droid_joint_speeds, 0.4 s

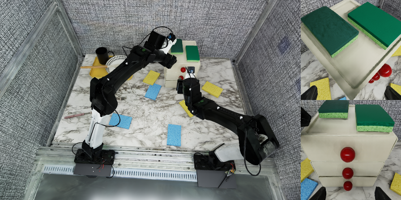R joints 34 78 42 14 31 11, 382 -153 207, 95 2 -32, 2 -100 1, 60. L joints -35 124 126 -40 5 4, 480 -57 268, 59 -53 -61, -67 -75 0, 84. Camera -200 6 900, 54 3 -84, 5 -100 0

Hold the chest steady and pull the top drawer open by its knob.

[0.00, 0.00, 0.00, 0.00, 0.00, 0.00, 0.36, 0.05, 0.11, 0.11, 0.05, 0.17, 0.09, 0.10]
